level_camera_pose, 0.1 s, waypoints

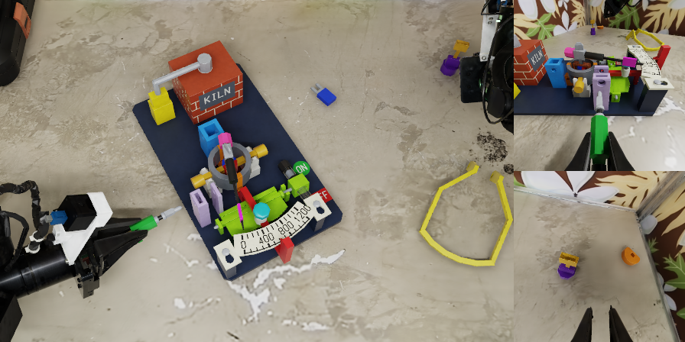R 374 616 503, 29 63 72, 94 -32 -10, 18. L -147 634 240, 83 27 48, 50 1 -87, 15. Camera 709, 2 89 46, 100 -2 0
R593654376529563572594468490018 L463659310583527548550501413015

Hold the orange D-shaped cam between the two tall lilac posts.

R599657380538560571593475472019 L464658309584526547549499413000
